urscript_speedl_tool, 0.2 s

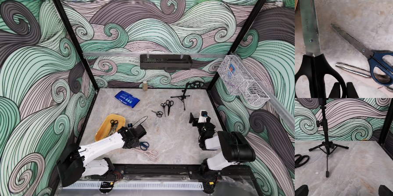R 386 768 485, 6 12 99, 100 -4 -6, 89. L -97 813 282, -4 97 24, 99 1 12, 7. Camera 893, 1 77 64, 100 -1 0

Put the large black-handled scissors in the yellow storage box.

speedl(in_tool([0.000, 0.000, 0.000, 0.00, 0.00, 0.00]), a=5) # right
rq_move(0) # right
speedl(in_tool([0.000, 0.001, 0.002, 0.00, 0.00, 0.00]), a=5) # left
rq_move(251) # left
